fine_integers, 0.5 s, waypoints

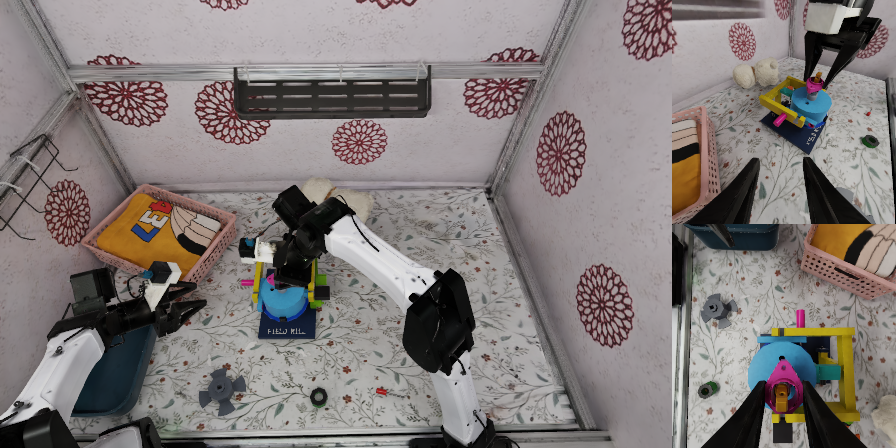R 317 58 192, 4 48 -88, 100 -2 4, 35. L 278 237 186, 53 -76 -37, -82 -58 0, 44. Camera -136 -55 900, 65 -1 -76, -2 -100 0
31728,5806,19193,-19644,-19548,-5420,3531,27784,23740,18565,19933,-10294,13455,4449

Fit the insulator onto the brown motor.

31429,5796,18534,-19583,-19626,-5278,2436,27677,23754,18550,19929,-10306,13425,4484
